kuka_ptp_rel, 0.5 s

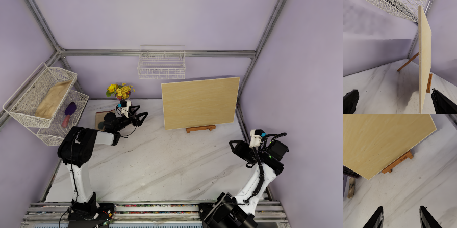R joints -48 57 49 -52 -50 -8, 245 -376 212, 77 29 -57, -14 -80 -59, 49. L joints -11 118 56 67 40 -20, 480 98 188, 61 -79 6, -76 -57 29, 93. Camera -120 -61 902, 63 -1 -78, -1 -100 1

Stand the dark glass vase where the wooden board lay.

R: GRIP(49.8)
L: PTP_REL {A1 4.35, A2 -5.51, A3 -8.64, A4 -1.10, A5 -12.22, A6 9.44}
